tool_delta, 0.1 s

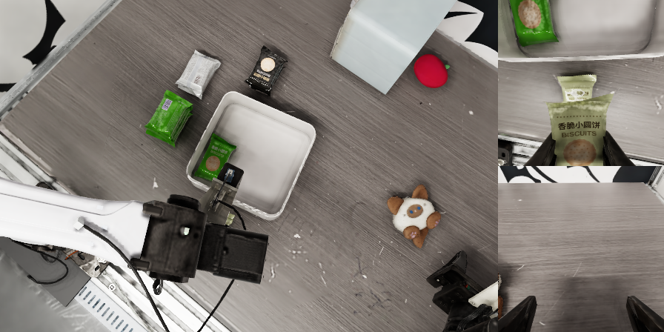R 391 710 -10, 58 49 65, 76 -2 -66, 85. L -68 677 56, 4 99 17, 89 4 -45, 38. Camera 763, 0 97 24, 100 0 0

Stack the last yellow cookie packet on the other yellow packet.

R500500500 L493499511497503497498
